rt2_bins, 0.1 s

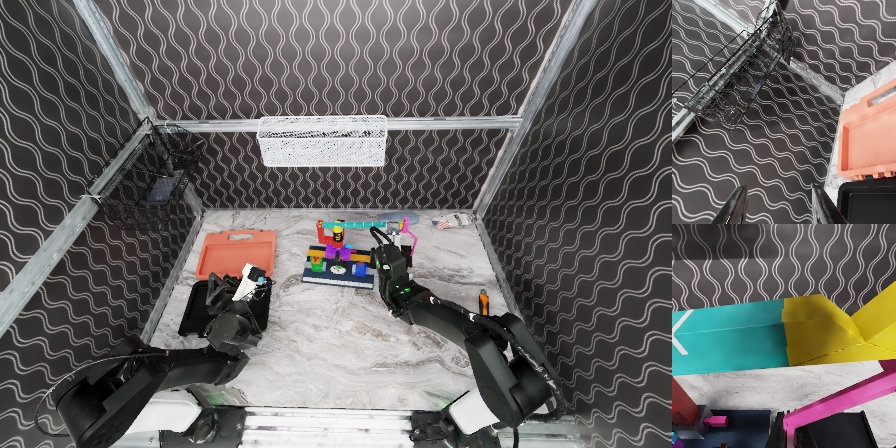R 434 -168 202, 96 -10 -26, -10 -99 1, 6. L 295 285 220, 81 59 8, 38 -42 -83, 43. Camera -82 -44 870, 66 4 -75, 3 -100 -3

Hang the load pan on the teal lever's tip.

0 128 129 128 128 129 129 255 128 128 128 128 128 128 137
